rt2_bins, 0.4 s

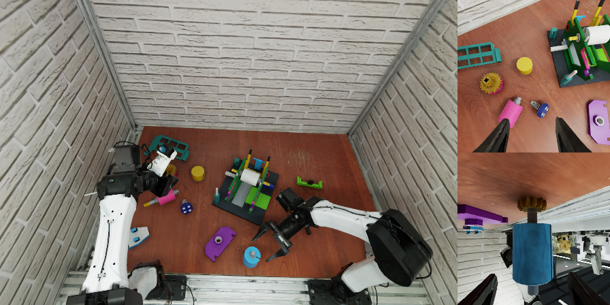R 112 -45 97, -47 72 -51, -84 -54 0, 74. L 286 274 249, 58 -37 -73, -53 -85 0, 49. Camera -111 93 905, 61 -2 -79, 2 -100 4

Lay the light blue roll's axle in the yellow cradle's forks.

0 126 133 125 128 127 128 49 128 128 128 128 129 128 119
